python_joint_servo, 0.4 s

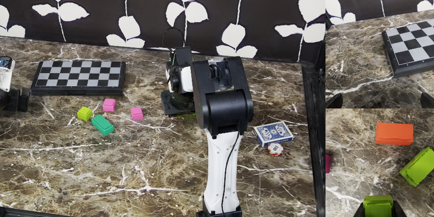R joints 21 100 61 -19 -2 -4, 396 -153 58, 48 21 -85, 40 -91 0, 31. L joints 3 90 22 43 -1 9, 387 325 72, 90 5 -42, -1 -99 -14, 93. Camera -565 -276 937, 73 12 -67, 16 -99 0
right.servo_j([0.373, 1.753, 1.066, -0.327, -0.033, -0.062])
right.gripper.move(0.031)
left.servo_j([0.046, 1.576, 0.387, 0.754, -0.016, 0.165])
left.gripper.move(0.093)

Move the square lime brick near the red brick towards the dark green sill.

right.servo_j([0.518, 1.660, 0.960, -0.255, -0.041, -0.067])
right.gripper.move(0.000)
